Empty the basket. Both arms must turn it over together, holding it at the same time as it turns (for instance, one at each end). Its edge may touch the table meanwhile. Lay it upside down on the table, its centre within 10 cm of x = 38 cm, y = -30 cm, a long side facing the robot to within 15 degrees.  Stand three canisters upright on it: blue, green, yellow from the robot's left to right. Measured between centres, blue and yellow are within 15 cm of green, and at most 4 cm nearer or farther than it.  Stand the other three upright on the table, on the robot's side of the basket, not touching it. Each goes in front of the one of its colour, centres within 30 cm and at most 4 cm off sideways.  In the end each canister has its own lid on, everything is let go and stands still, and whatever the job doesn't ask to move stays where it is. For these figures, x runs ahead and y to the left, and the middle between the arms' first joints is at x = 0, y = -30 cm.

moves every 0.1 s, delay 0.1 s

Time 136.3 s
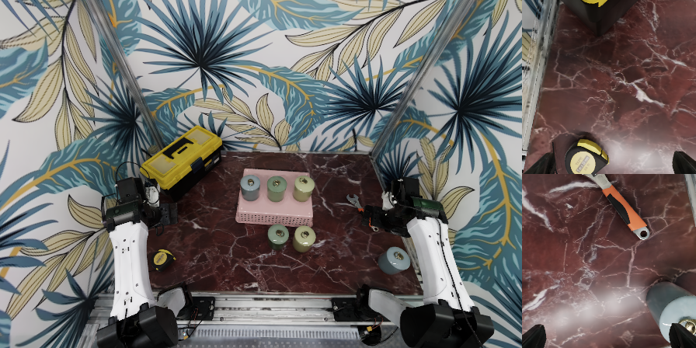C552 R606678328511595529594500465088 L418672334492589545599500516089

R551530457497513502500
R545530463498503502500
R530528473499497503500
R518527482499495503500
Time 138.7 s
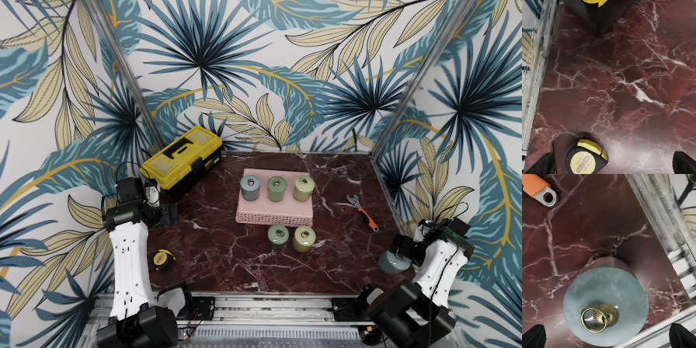C552 R627694308512597522586501448088 L418672334492589545599500516089

R504526506503501496500
R506523508504500496500
R507516507504501495500
R507511507503501496500
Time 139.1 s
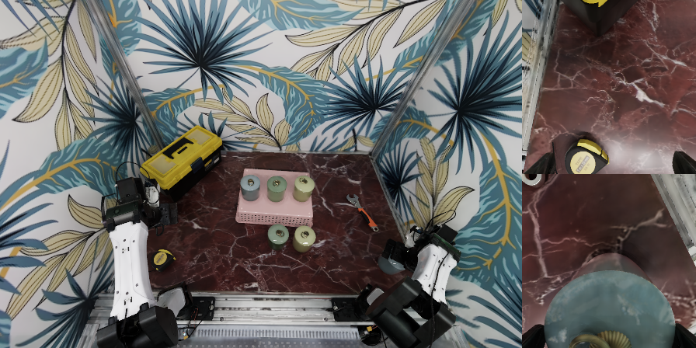C552 R625704307510597521585502448088 L418672334492589545599500516089

R506504507503501496500
R506500507502500497500
R505498506502500497500
R505498505502500497500
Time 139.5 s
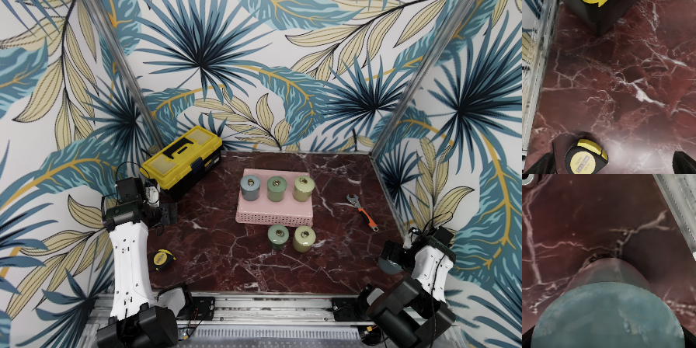C552 R626707308512597522585501448088 L418672334492589545599500516089

R504498504502500497500
R504498504
R503498503
R502498502
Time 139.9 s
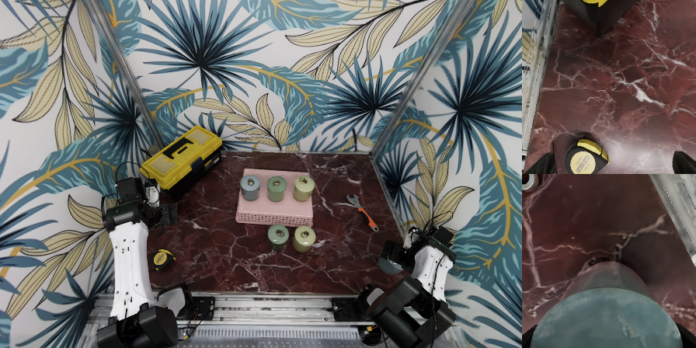C552 R626707308513597523585501448088 L418672334492589545599500516089

R502499501
hold
hold
hold
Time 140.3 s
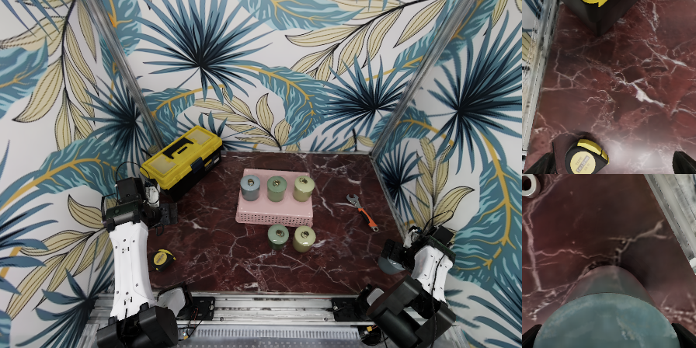C552 R627706309514596524585501448088 L418672334492589545599500516089

hold
R500499499499500500460
R500499500499500500460
R499499500499500501460
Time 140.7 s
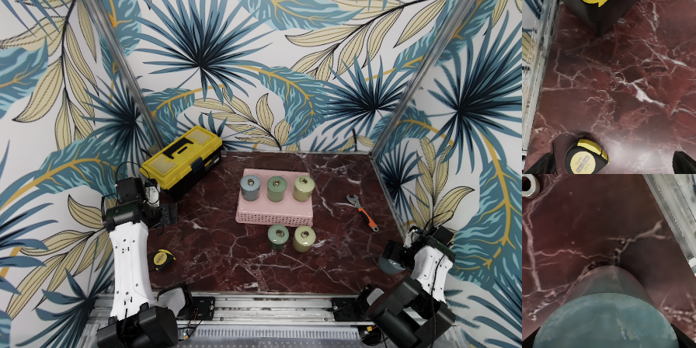C552 R627706309514596524585500448079 L418672334492589545599500516089

R499499500500500501460
R497491498499500502460
R495483495498500503490
R494467494497502503490
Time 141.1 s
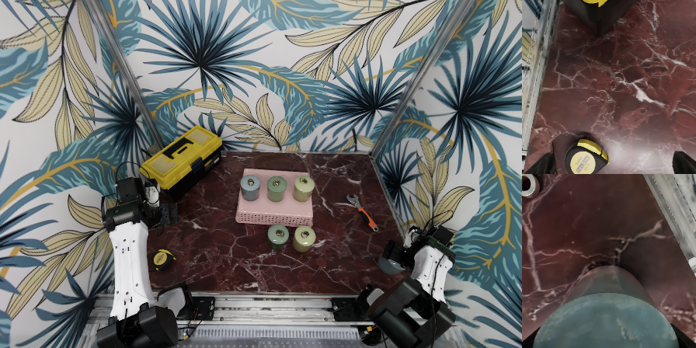C552 R627706309514596523585500448079 L418672334492589545599500516089

R496453496498503502490
R482440502500504499490
R464436504500504499490
R439445507501492500490
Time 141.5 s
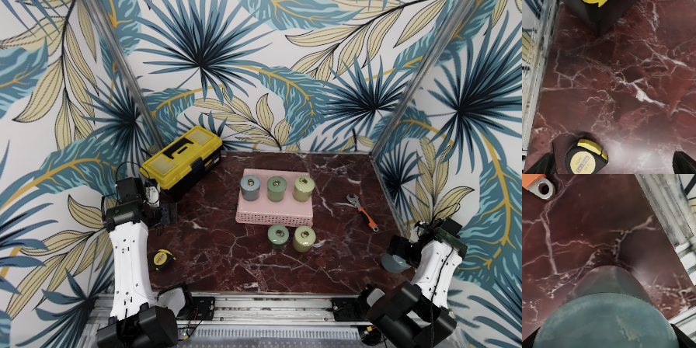C552 R625696308512597520584500446079 L418672334492589545599500516089

R429456506501483501490
R428471505501481501490
R433478505501483501490
R436480509503486500490
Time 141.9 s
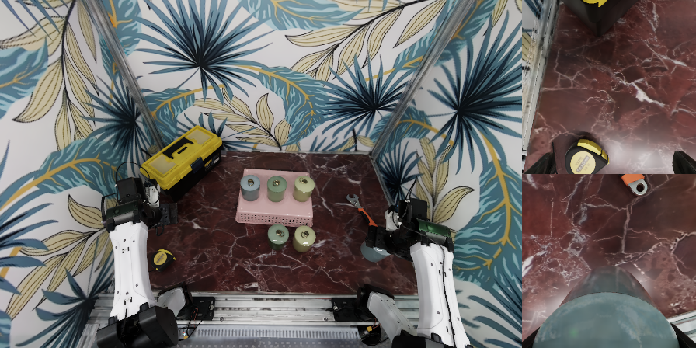C552 R599681314506597525596502472079 L418672334492589545599500516089

R437480513505489500490
R431479518505488500490
R426480520505487501490
R421479522506485501490
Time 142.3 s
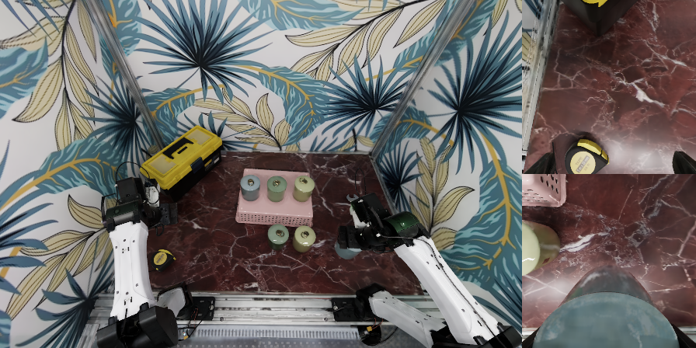C552 R574678315498597525600502500079 L418672334492589545599500516089

R419479523507483502490
R417478524508482503490
R415478525508481504490
R413479524507479504490
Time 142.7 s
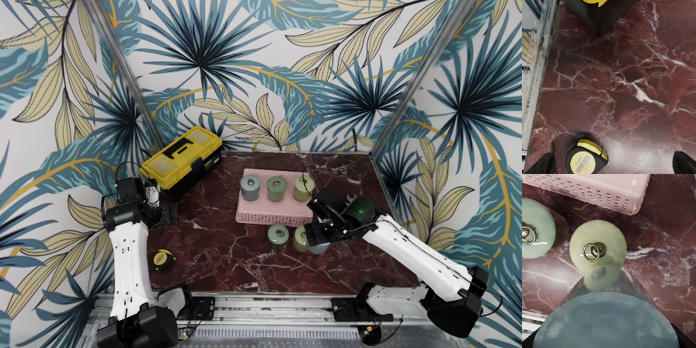C552 R548674319493597523597501524079 L418672334492589545599500516089

R411479523507476504490
R410483522507471504490
R409487521506467504490
R409500520505470504490
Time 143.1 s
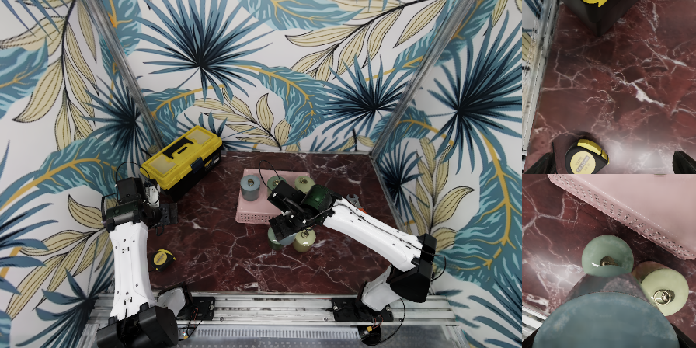C552 R520671325486596523588501548079 L418672334492589545599500516089

R410511519505474505490
R429535514503483504490
R445551511502490503490
R469553508501495502490
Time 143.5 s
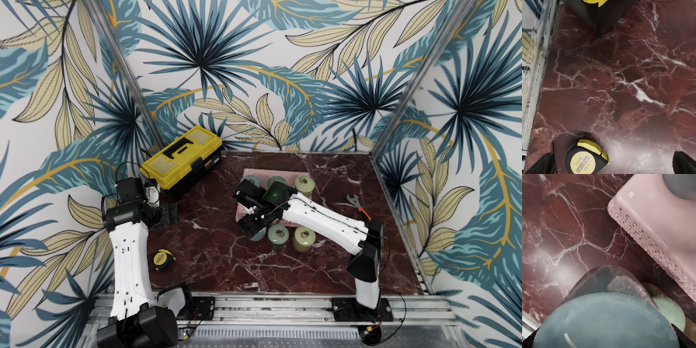C552 R496680330481596521575501566079 L418672334492589545599500516089

R481550507501497502490
R487539506501498503490
R487529506502498504490
R486520507502498505490
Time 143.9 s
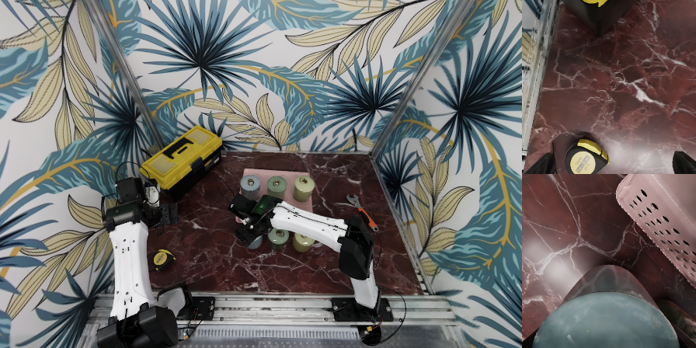C552 R494698329485597518574499568079 L418672334492589545599500516089

R487517507502498504490
R489514506502498503490
R491513506501499503490
R492512505
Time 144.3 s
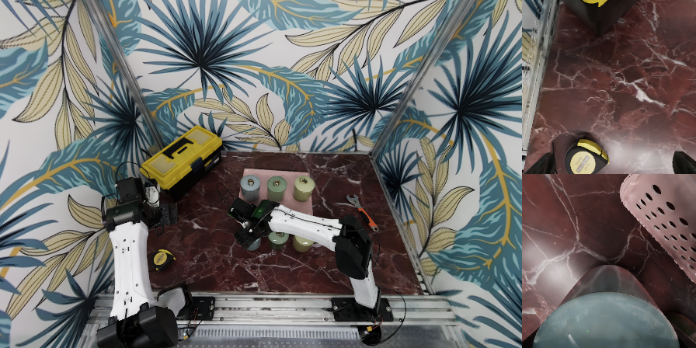C552 R493703330484597518573500568079 L418672334492589545599500516089

R493511504501499502490
R493508505
R493504505
R493502505
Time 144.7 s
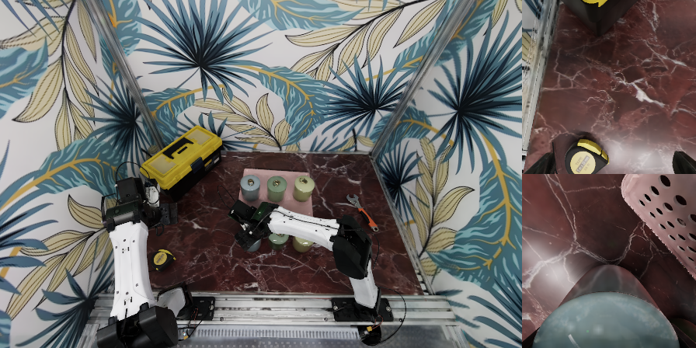C552 R493706330484597518573500568079 L418672334492589545599500516089

R494503504
R494503504
R494503504
R495502504
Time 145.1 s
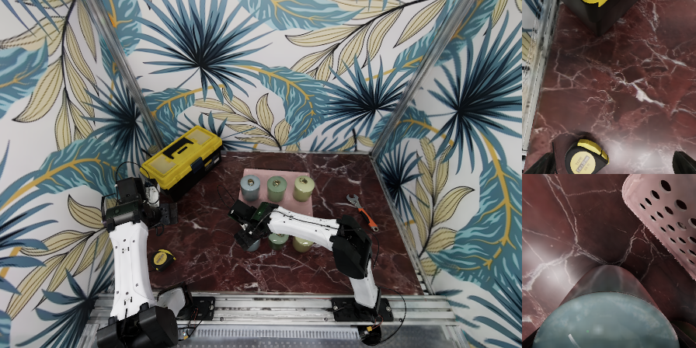C552 R492706330483597519573500568079 L418672334492589545599500516089

R497502503
R498501502
R498501502
hold
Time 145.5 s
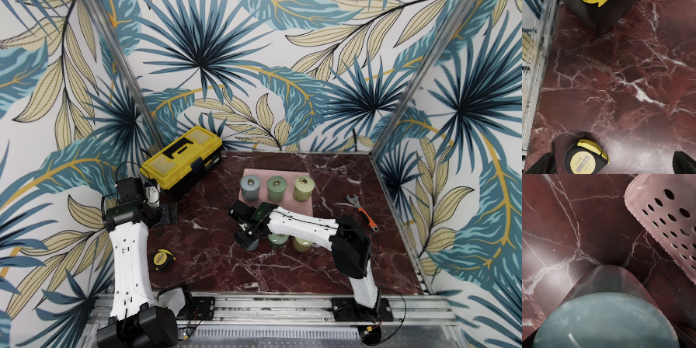C552 R491706331482596519573500569079 L418672334492589545599500516089

hold
hold
hold
hold
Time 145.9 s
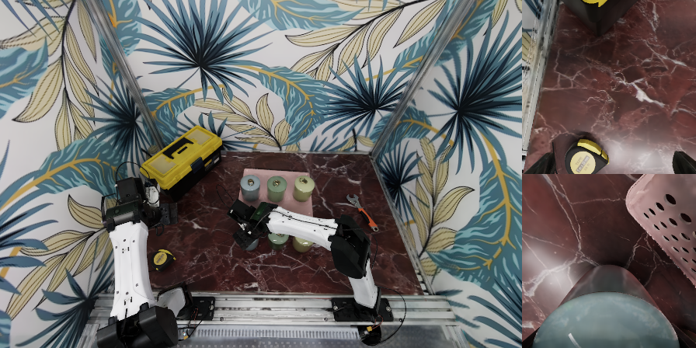C552 R491706331481596519573500569079 L418672334492589545599500516089

hold
R502501499
R502501499
R502501499
R502501499
R502501499
R502501499
R502501499
R502501499
hold
R501501499500500499514
R501500499499500499512
R504493498499500498510
R506485497498500497500
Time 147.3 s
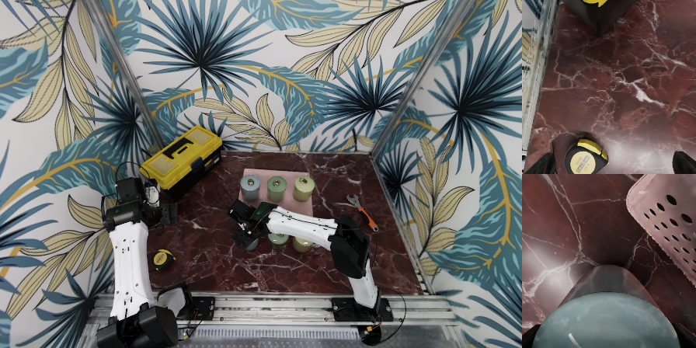C552 R491706331482596519573500569088 L418672334492589545599500516089

R505471497
R503459498
R516448499
R530440499501499500500
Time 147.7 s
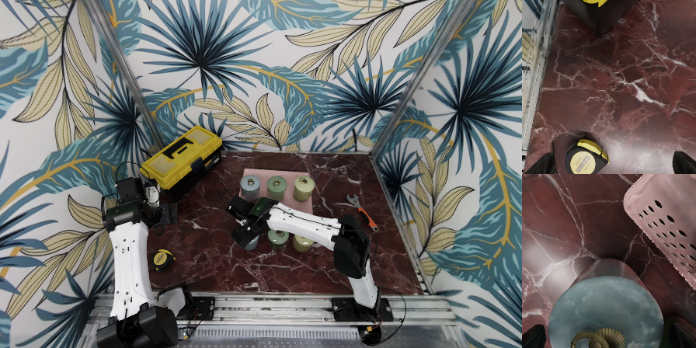C552 R491699331483597518572500569089 L418672334492589545599500516089

R553441499504503502500
R568439502508507507500
R580449500510510508500
R581461500511511507500
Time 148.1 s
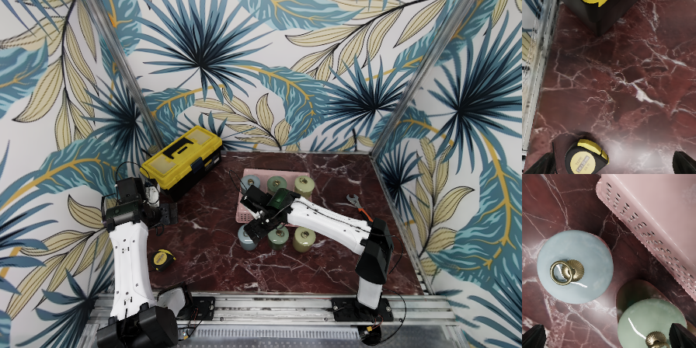C552 R506685330482596520575500566089 L418672334492589545599500516089

R578472502511510506500
R577479503510509506500
R578480503510507506500
R577479501510506506500
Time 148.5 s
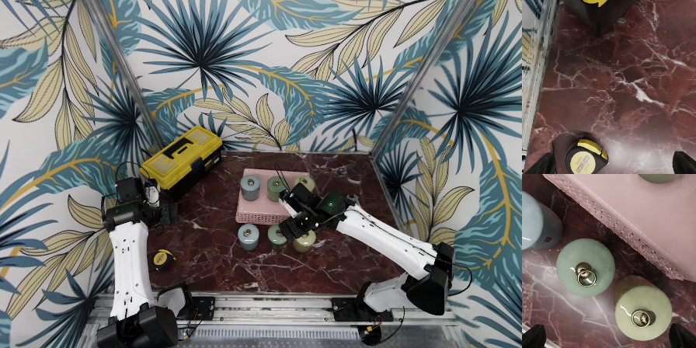C552 R534678329481594529583500556089 L418672334492589545599500516089

R574479499510504506500
R572482496509503506500
R565486495508502505500
R558489494507501504500
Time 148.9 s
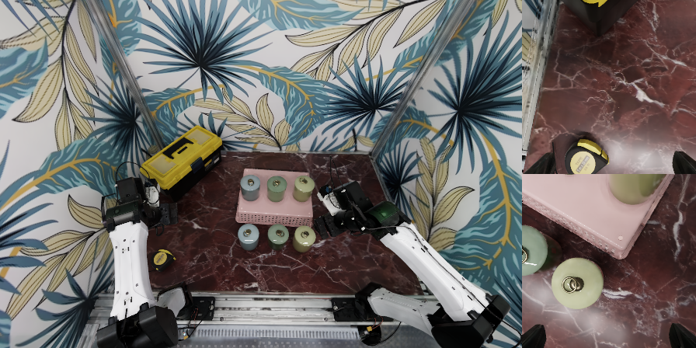C552 R561672330480589542590499544089 L418672334492589545599500516089

R540491494505500503500
R528493495504499502500
R510496495502497502500
R501497496502496502500
